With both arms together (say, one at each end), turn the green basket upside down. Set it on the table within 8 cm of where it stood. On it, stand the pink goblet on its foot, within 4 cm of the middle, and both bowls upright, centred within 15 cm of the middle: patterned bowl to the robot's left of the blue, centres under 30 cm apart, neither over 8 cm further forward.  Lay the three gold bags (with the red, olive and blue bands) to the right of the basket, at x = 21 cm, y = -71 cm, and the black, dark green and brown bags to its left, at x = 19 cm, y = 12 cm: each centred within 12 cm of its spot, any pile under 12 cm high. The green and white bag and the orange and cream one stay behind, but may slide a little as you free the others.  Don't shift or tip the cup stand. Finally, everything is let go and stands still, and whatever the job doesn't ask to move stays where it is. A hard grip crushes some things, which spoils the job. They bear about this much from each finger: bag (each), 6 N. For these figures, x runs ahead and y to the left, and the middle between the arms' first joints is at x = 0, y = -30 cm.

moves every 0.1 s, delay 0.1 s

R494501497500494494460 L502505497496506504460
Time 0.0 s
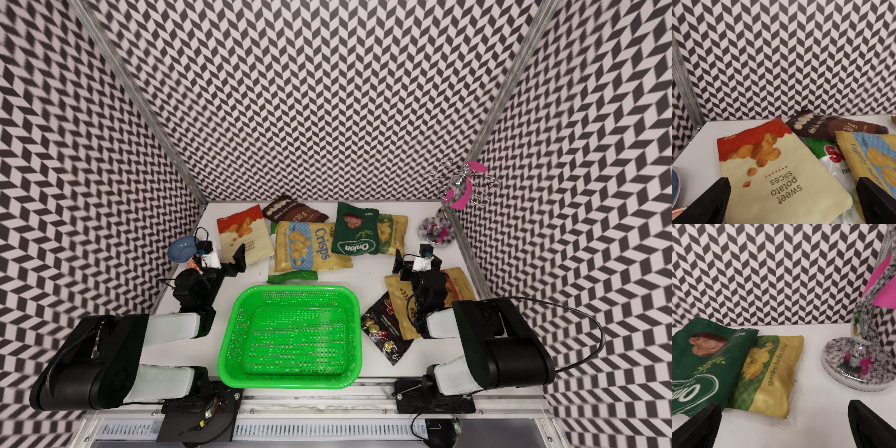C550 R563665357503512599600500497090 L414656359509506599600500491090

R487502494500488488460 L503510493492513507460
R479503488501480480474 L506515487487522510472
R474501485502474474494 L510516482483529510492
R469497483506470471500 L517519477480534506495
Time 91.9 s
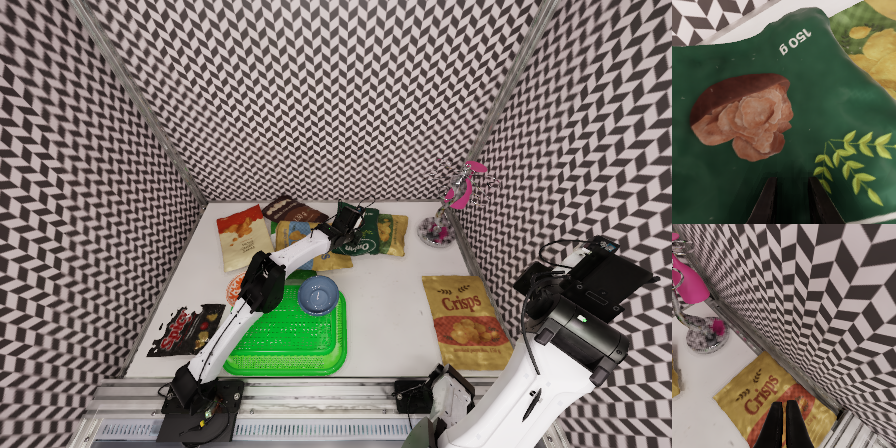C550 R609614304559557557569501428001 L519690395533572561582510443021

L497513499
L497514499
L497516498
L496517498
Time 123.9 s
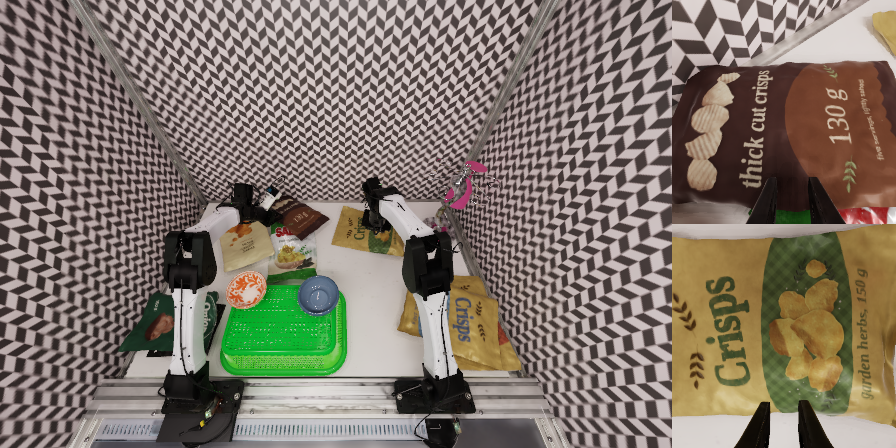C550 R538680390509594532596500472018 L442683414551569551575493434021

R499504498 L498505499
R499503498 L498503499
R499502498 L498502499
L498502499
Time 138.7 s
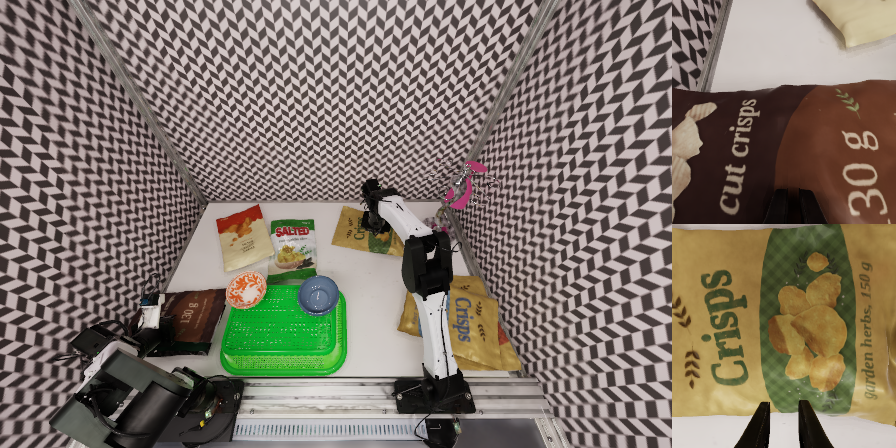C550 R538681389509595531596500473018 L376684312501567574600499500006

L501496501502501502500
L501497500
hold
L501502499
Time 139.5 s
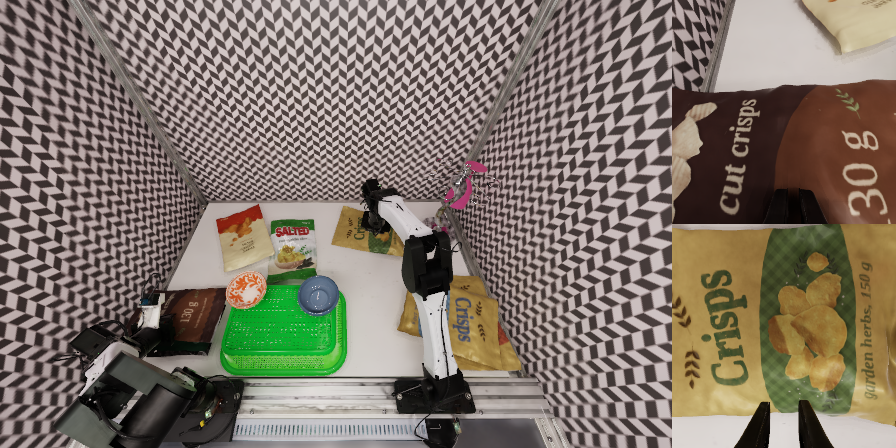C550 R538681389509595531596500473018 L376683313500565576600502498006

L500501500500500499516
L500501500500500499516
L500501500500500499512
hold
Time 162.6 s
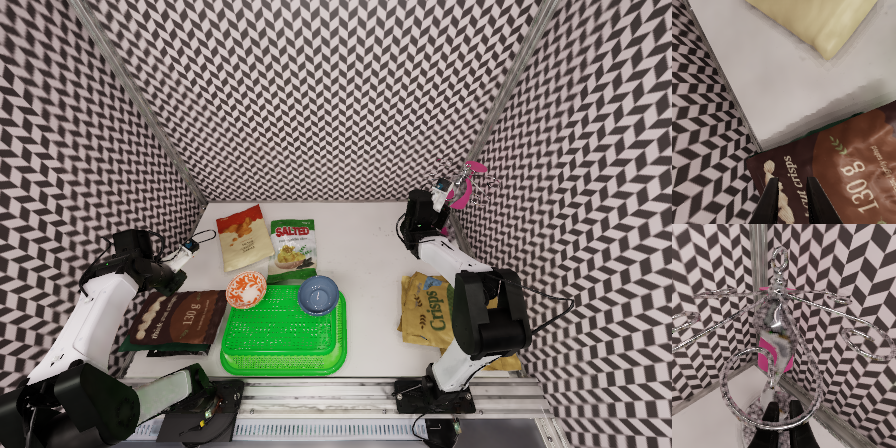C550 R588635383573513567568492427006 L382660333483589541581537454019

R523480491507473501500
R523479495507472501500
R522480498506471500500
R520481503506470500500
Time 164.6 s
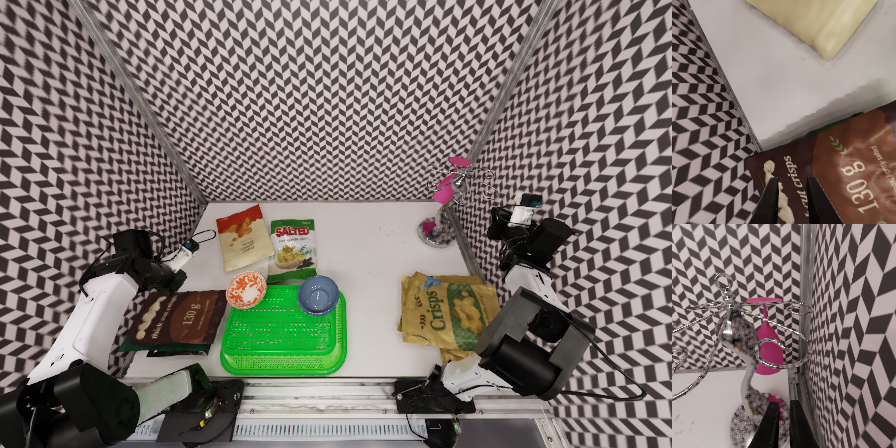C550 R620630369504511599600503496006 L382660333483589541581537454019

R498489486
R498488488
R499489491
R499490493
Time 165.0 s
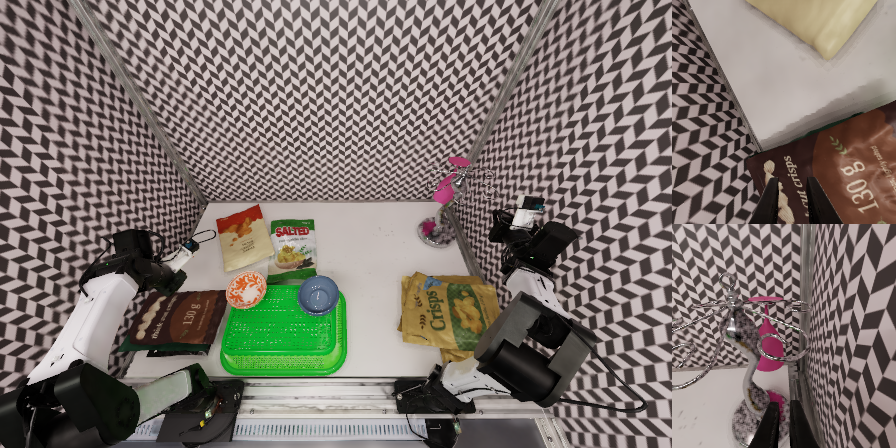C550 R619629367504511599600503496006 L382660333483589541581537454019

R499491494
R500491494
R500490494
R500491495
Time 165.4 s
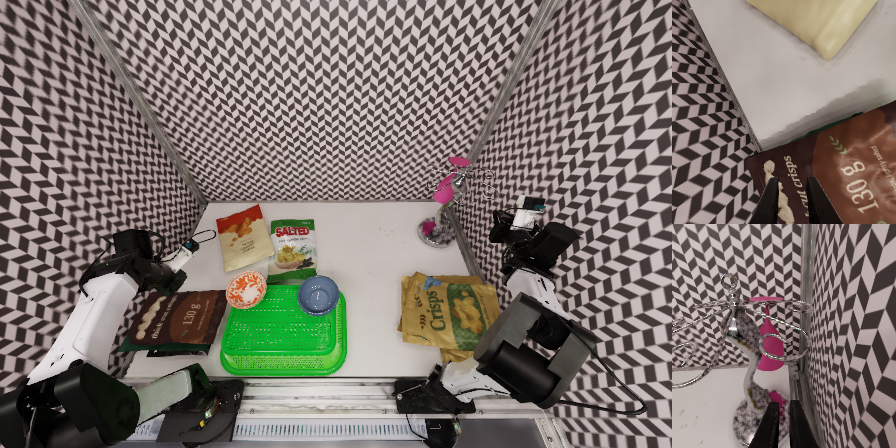C550 R619629366504510599600503496006 L382660333483589541581537454019

R499494497
R499498499
hold
hold
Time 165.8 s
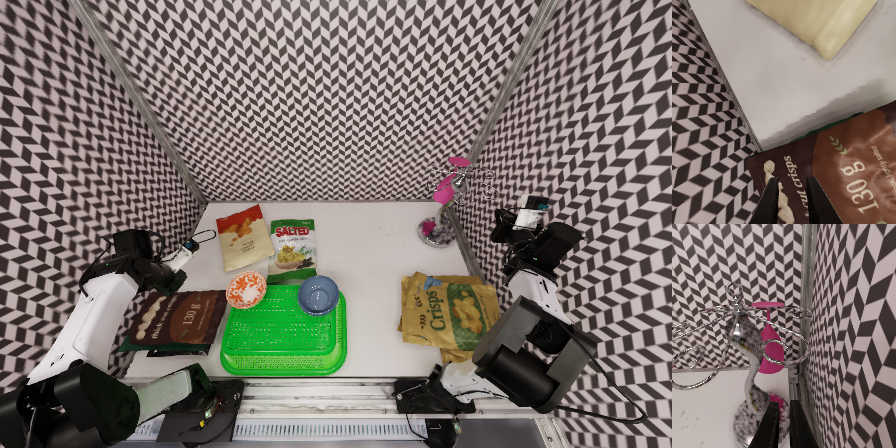C550 R619627365503509600600501497006 L382660333483589541581537454019

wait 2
R492491495502509499500
R483482491504517498500
R467467489509526499500
R455454493514531501500
R451464500515535512500
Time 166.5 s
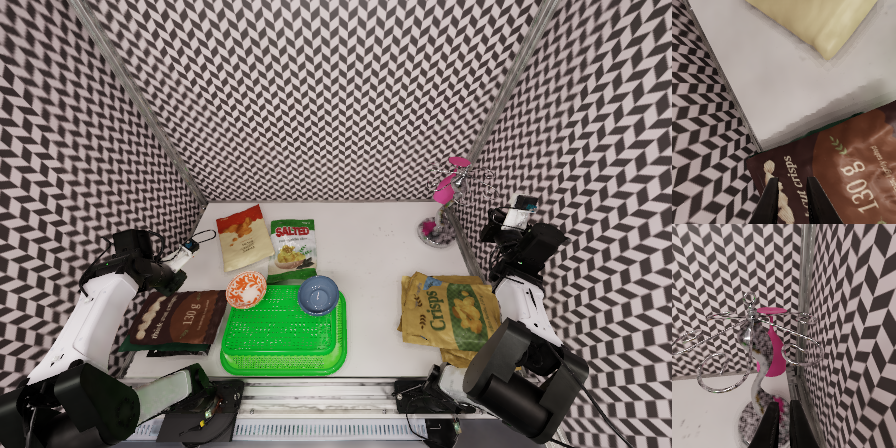C550 R608621363514505599599499486006 L382660333483589541581537454019

R454478504514538521500
R460506509506541521500
R465524510499545517500
R478533513491544504500
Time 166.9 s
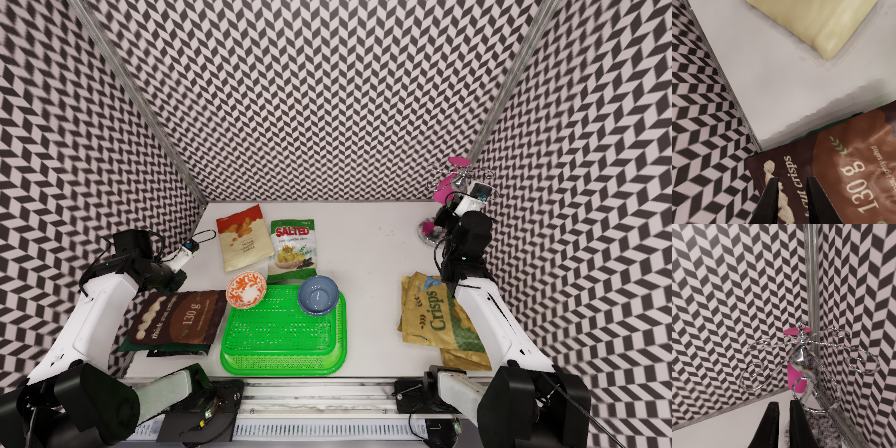C550 R582616368535499594593512465006 L382660333483589541581537454019

R487534513486542494500
R511524515488533491500
R528513519492525492500
R539503523497516495500
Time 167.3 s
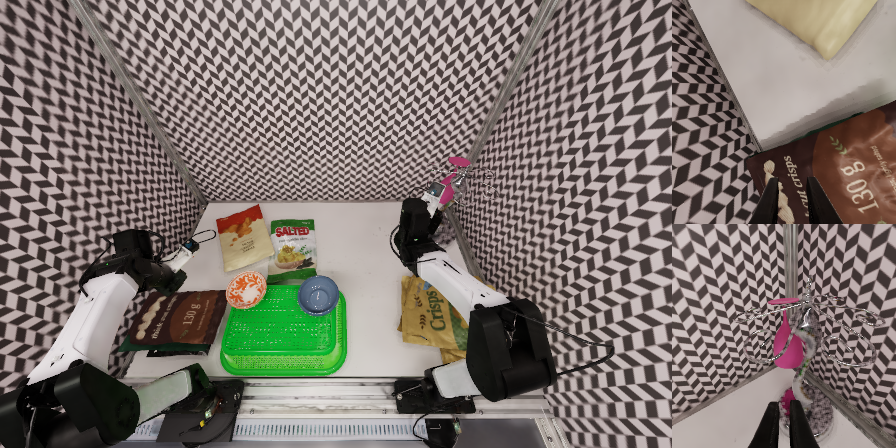C550 R575628376562510578578501438006 L382660333483589541581537454019

R542499527500509497500
R537497514501498499500
R529497503502487499500
R524495494503480500500
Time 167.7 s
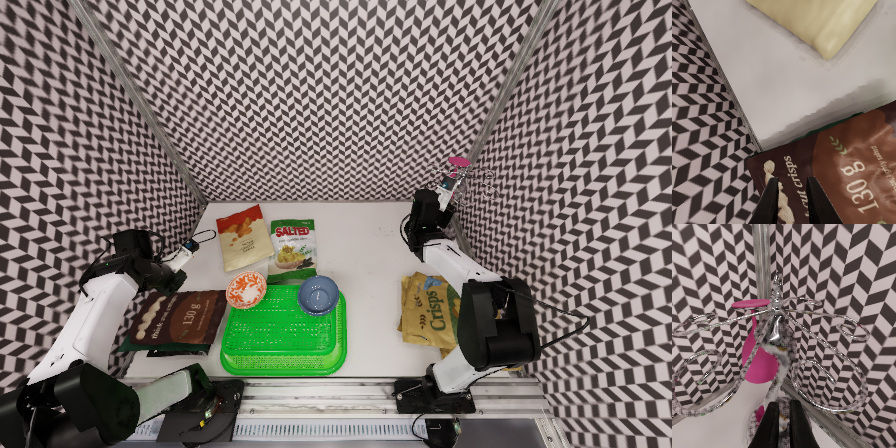C550 R590630381569511571572496431006 L382660333483589541581537454019

R522491491504476500500
R522485496506474500500
R520485500506472500500
R518486506506471500500
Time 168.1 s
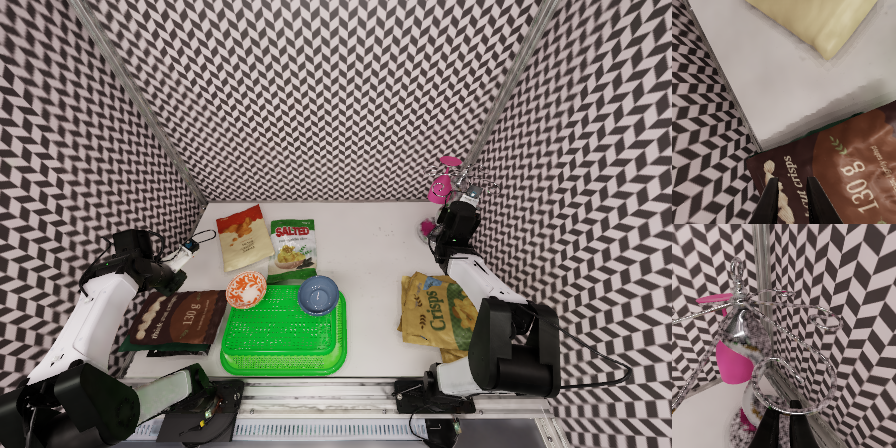C550 R602632375556514582583497444006 L382660333483589541581537454019

R516487510506470500500
R514488514505469499500
R514489519505469499500
R514490526504469499500
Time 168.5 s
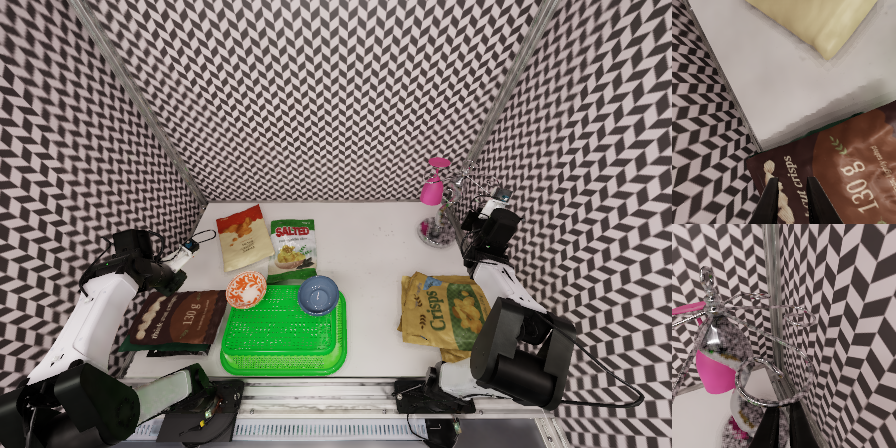C550 R614631374536514592593501463006 L382660333483589541581537454019

R514489528505469498500
R506487509505474498500
R498486488504479498500
R490485466504485498500
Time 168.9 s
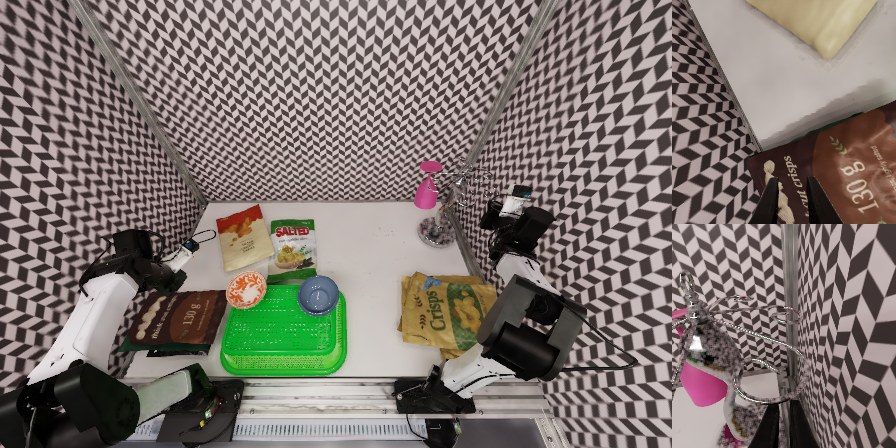C550 R622631378514512598599503486006 L382660333483589541581537454019

R488485453503490498500
R487487465502494498500
R490490484502495498500
R493498500501496499500
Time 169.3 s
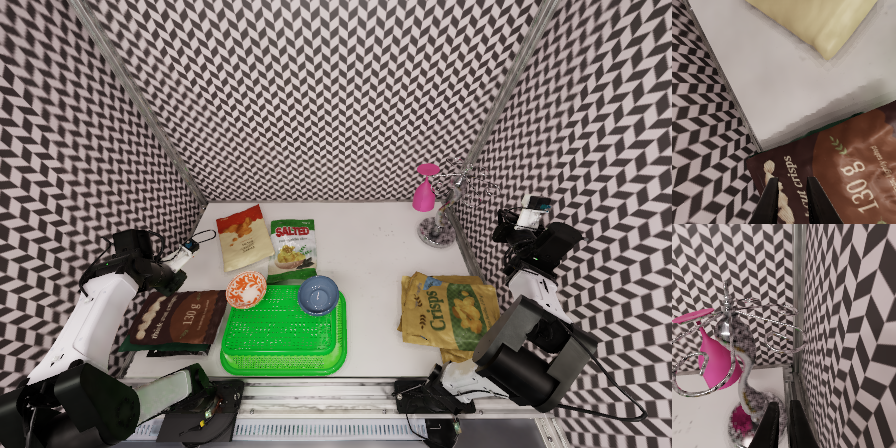C550 R621626365507509599600502493006 L382660333483589541581537454019

R496506503499497501500
R496506504
R497506504
R499506503
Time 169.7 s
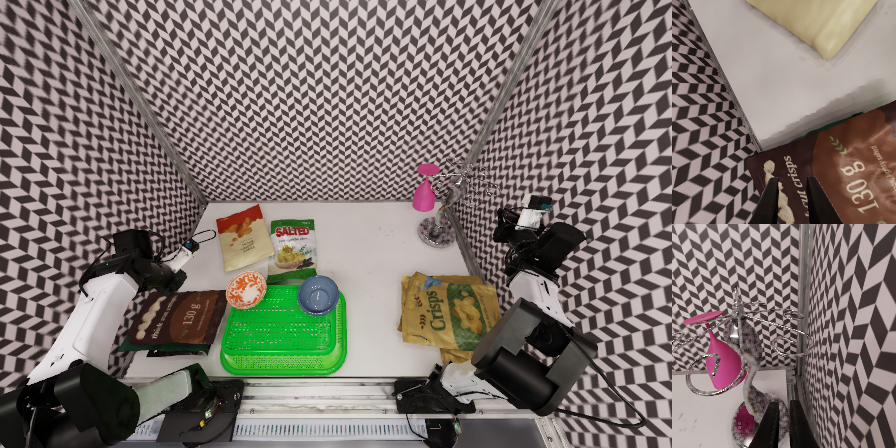C550 R620625364504508600600501495006 L382660333483589541581537454019

R500506502
R500505502
R500503501
hold
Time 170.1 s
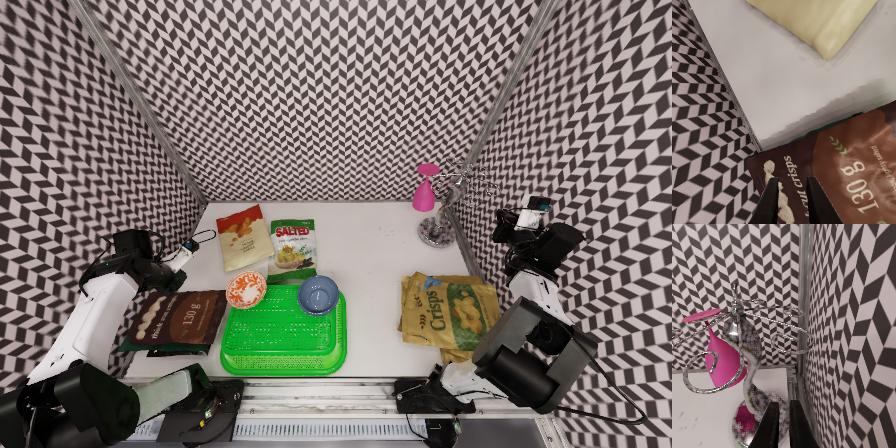C550 R620627365504509600600502496006 L382660333483589541581537454019

hold
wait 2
R491492496497508501500
R483483492494515503500
R465469488490525502500
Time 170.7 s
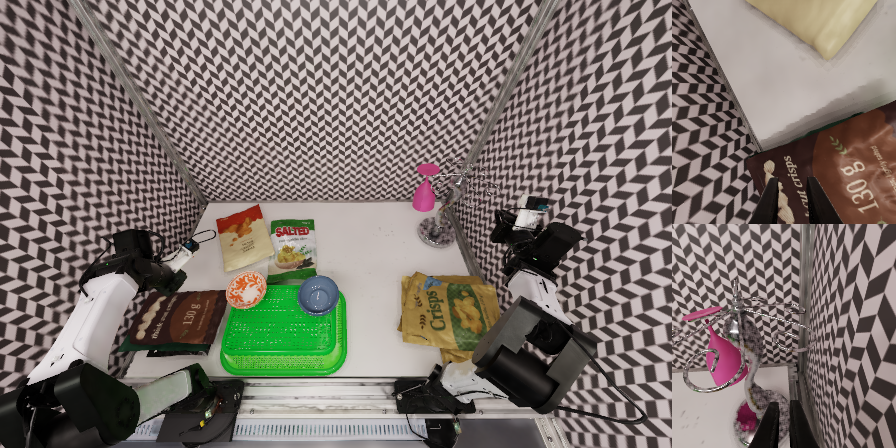C550 R618628365505511599600503494006 L382660333483589541581537454019

R457454484489533498500
R452457492487536493500
R457464499485539489500
R465484510482542486500
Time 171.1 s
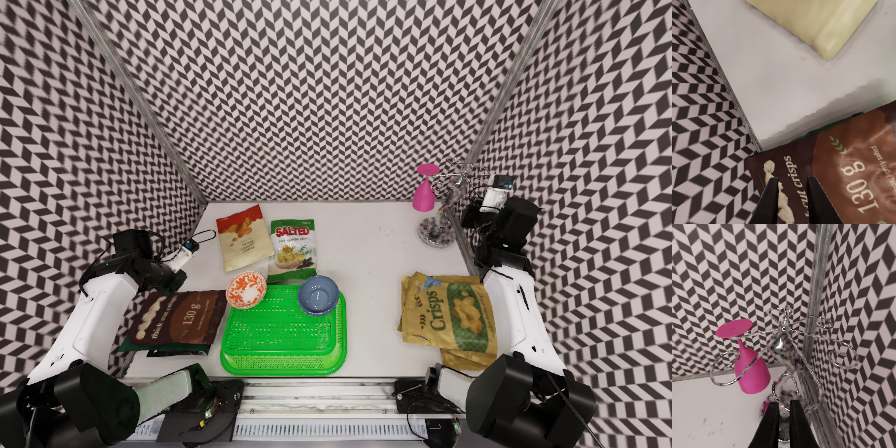C550 R594613367521518596598496479006 L382660333483589541581537454019

R470498516481544483500
R475510522485547482500
R477512522491548481500
R484513523504549487500
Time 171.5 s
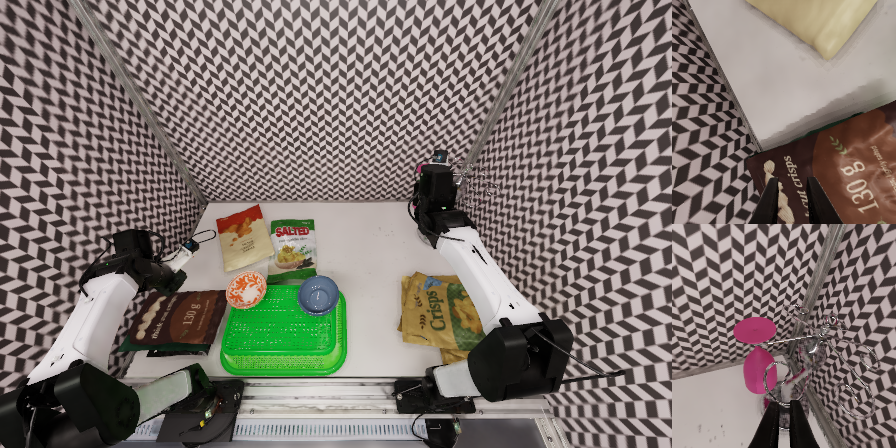C550 R572614381550529582586474456006 L382660333483589541581537454019

R490513525516548493500
R501514522527544500500
R507515519534539504500
R522507513532530504500
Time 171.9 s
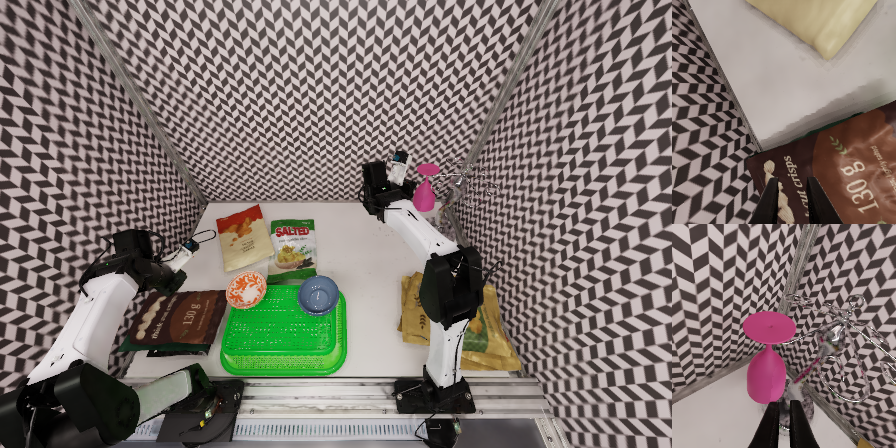C550 R563627395578519559562472427006 L382660333483589541581537454019

R532499511528523504500
R546491510521516502500
R555484514517512502500
R545484500512503501500
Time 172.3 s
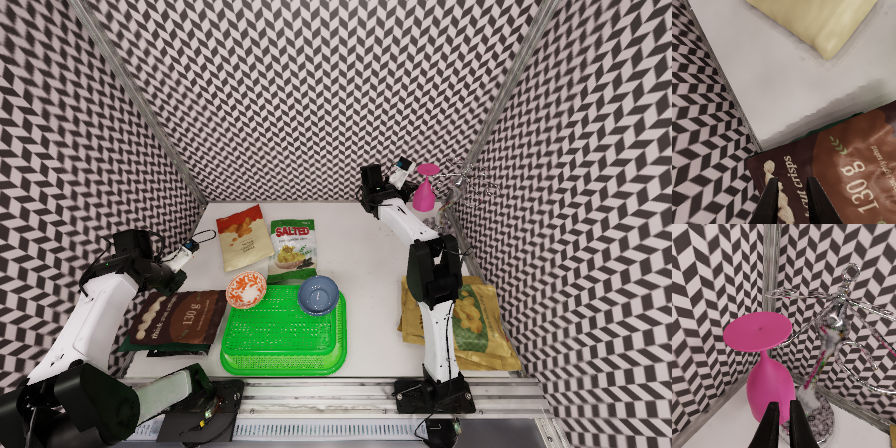C550 R571632401588511547548490413006 L382660333483589541581537454019

R530490487507495500500
R516492474504488500500
R509473470509485501500
R512459470513483503500
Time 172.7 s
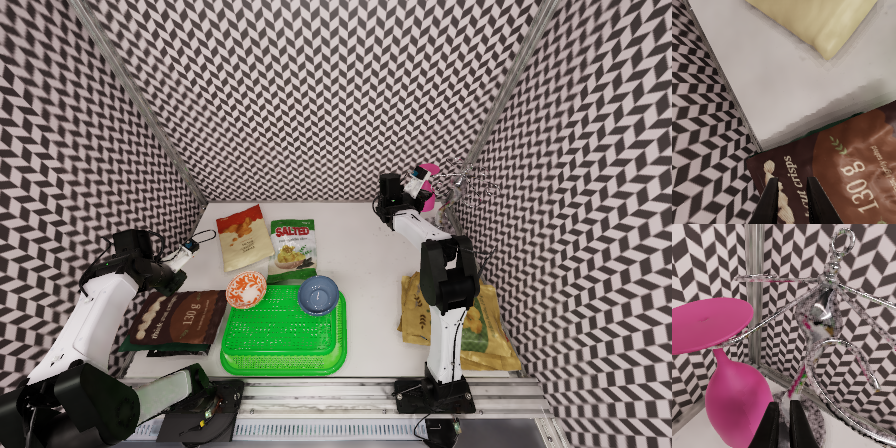C550 R581639397587512548549487414006 L382660333483589541581537454019

R516460471513483503500
R523468474511481502500
R525476477508480501500
R525479481507477501500
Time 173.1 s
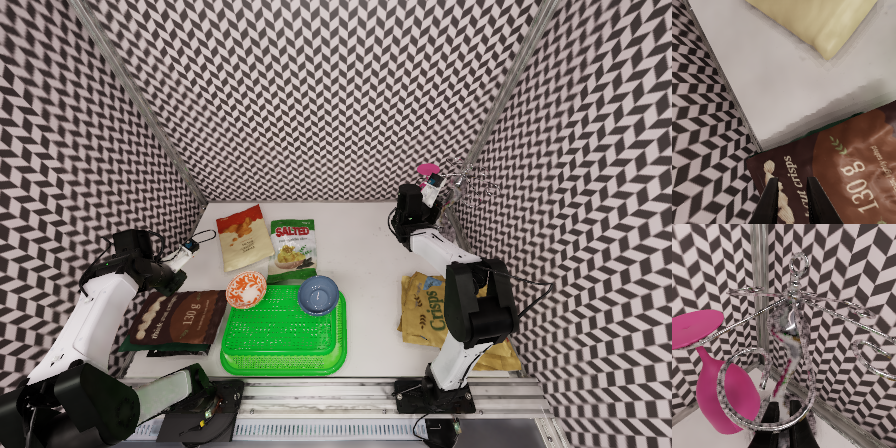C550 R586634385575513565566493425006 L382660333483589541581537454019

R525477484507476501500
R526476488508475501500
R525477491508474501500
R524480496507473500500
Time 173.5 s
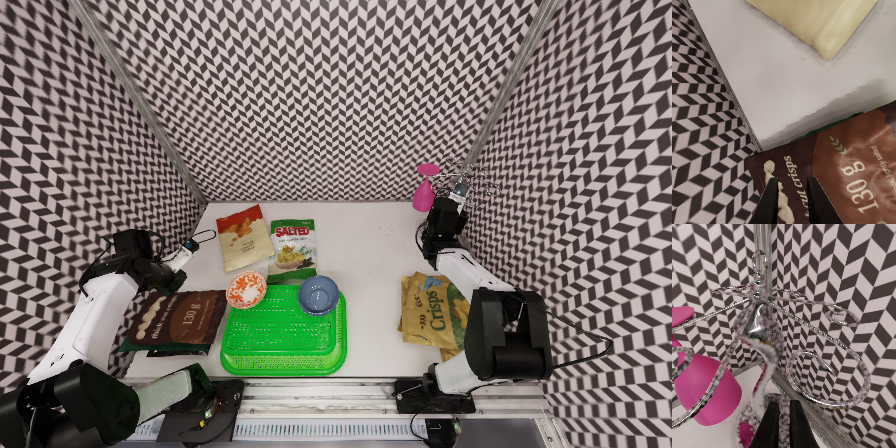C550 R597633378561514578579496439006 L382660333483589541581537454019

R523482499506472500500
R522481503506471499500
R521479506506470499500
R520478511507470499500
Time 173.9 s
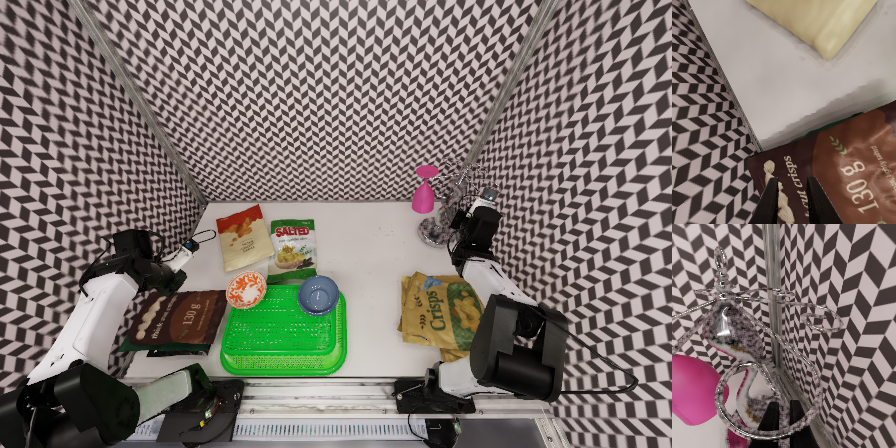C550 R609634376542515589590499457006 L382660333483589541581537454019

R519479517506470498500
R509477502506475498500
R500474482507480497500
R491473461506486497500
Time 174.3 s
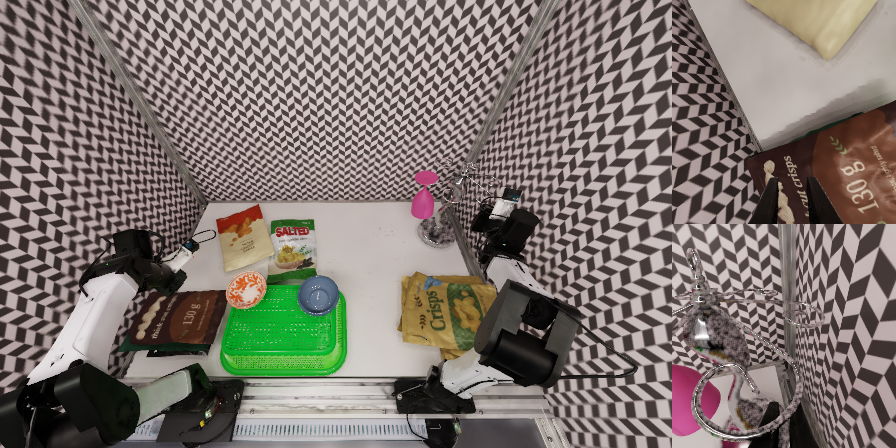C550 R618635377520515597598503479006 L382660333483589541581537454019

R488473447506491497500
R489474460505495497500
R492479479504497497500
R496489495502498498500
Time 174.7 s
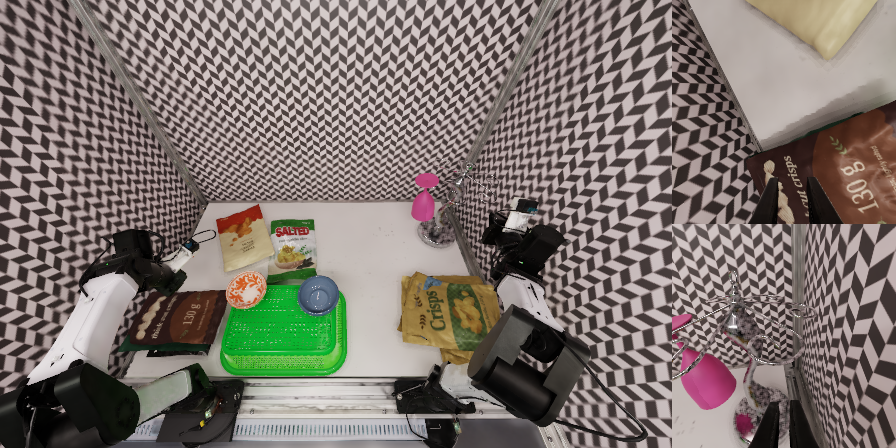C550 R616630364513511599599503486006 L382660333483589541581537454019

R499496497
R500496497
R500496497
R501496497
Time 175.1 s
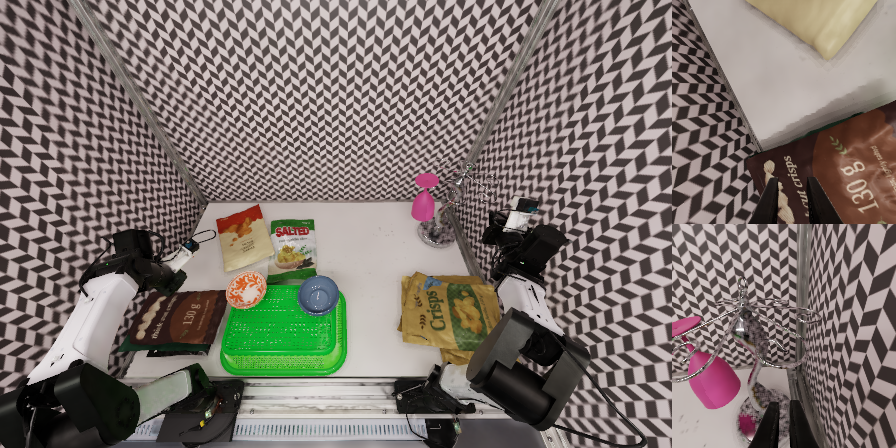C550 R615628364511510599599502489006 L382660333483589541581537454019

R501495498
R501495498
R501495498
R501496498
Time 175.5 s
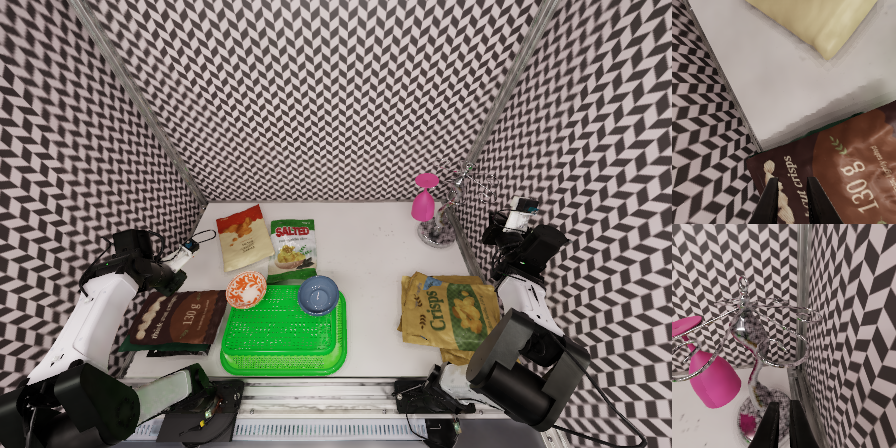C550 R615628363511510599599502489006 L382660333483589541581537454020

R501498499
hold
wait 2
R487490498503508501500
R473480496505516502500
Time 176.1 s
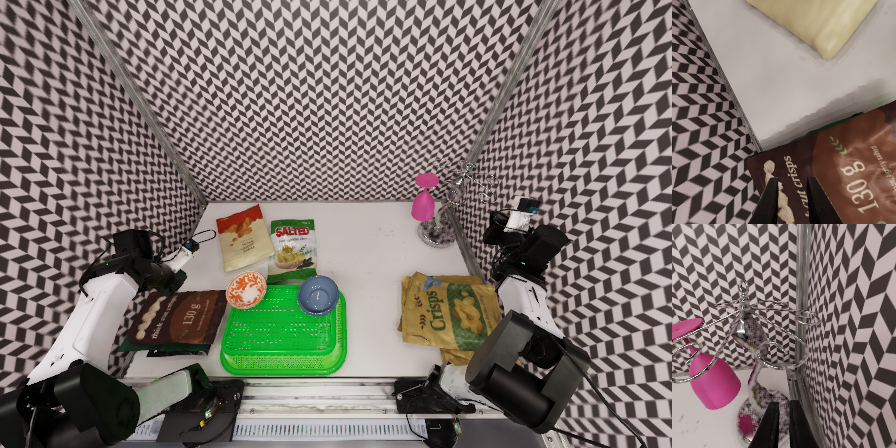C550 R615627363512509599599501488006 L382660333483589541581537454020

R453467497510523505500
R445457500515528508500
R448470509512535511500
R455487516507541513500
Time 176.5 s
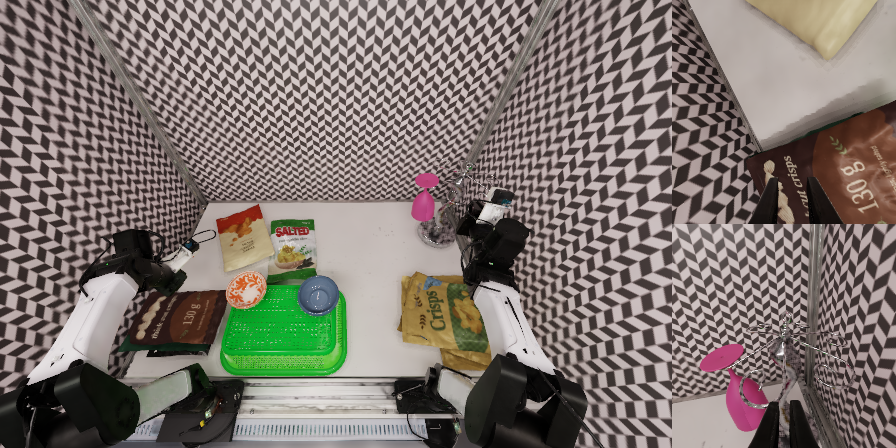C550 R593616365522499597597504478006 L382660333483589541581537454020

R465508521497547507500
R473517522490550500500
R486531521488551498500
R492540521488549497500
